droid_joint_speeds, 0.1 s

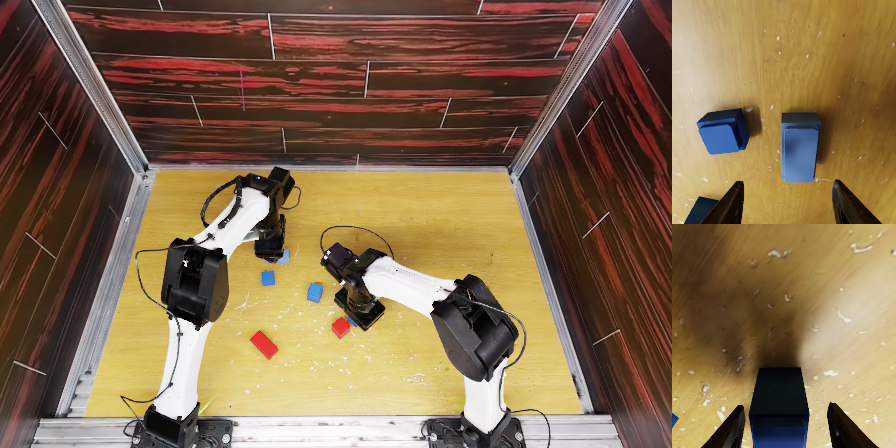R joints 42 113 76 -53 0 90, 258 -65 34, -2 -1 -100, -73 -68 2, 58. L joints -21 134 117 -73 1 -111, 422 145 66, -2 1 -100, 100 0 -2, 55. Camera -82 14 970, 54 -3 -84, -1 -100 3

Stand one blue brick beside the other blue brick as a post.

[0.00, 0.00, 0.00, 0.00, 0.00, 0.00, 0.38, 0.00, 0.00, 0.00, 0.00, 0.00, 0.00, 0.41]
